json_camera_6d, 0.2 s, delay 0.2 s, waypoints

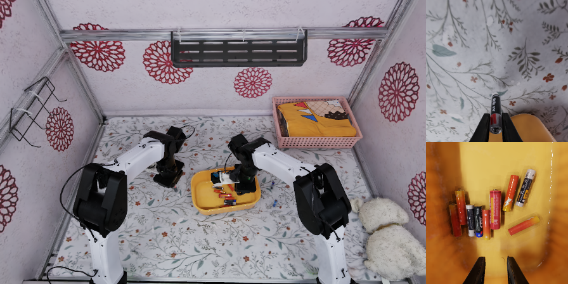R 97 172 924, -13 63 77, -3 -78 63, 23. L -146 153 926, 4 62 78, 46 -71 54, 13. Camera 882, -3 -63 -78
{"right": {"position": [0.097, 0.172, 0.924], "rotation": [-0.990, -0.060, -0.124, -0.032, -0.778, 0.628], "gripper": 0.023}, "left": {"position": [-0.146, 0.153, 0.926], "rotation": [-0.889, -0.338, 0.310, 0.457, -0.706, 0.540], "gripper": 0.013}}

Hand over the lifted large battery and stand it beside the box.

{"right": {"position": [0.101, 0.177, 0.928], "rotation": [-0.991, -0.061, -0.120, -0.029, -0.773, 0.634], "gripper": 0.022}, "left": {"position": [-0.147, 0.160, 0.931], "rotation": [-0.890, -0.337, 0.305, 0.454, -0.702, 0.548], "gripper": 0.000}}
